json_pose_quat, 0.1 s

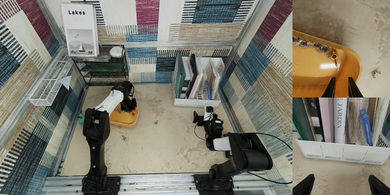R 377 -316 110, 97 -2 -22, -1 -100 3, 89. L 427 147 87, 13 -23 -96, 11 -96 25, 23. Camera -106 52 891, 62 0 -78, -2 -100 -1
{"right": {"position": [0.377, -0.316, 0.110], "rotation": [0.016, 0.782, 0.007, 0.623], "gripper": 0.089}, "left": {"position": [0.427, 0.147, 0.087], "rotation": [0.122, 0.989, 0.061, 0.058], "gripper": 0.023}}

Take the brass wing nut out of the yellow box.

{"left": {"position": [0.430, 0.148, 0.081], "rotation": [0.118, 0.981, 0.141, 0.063]}}
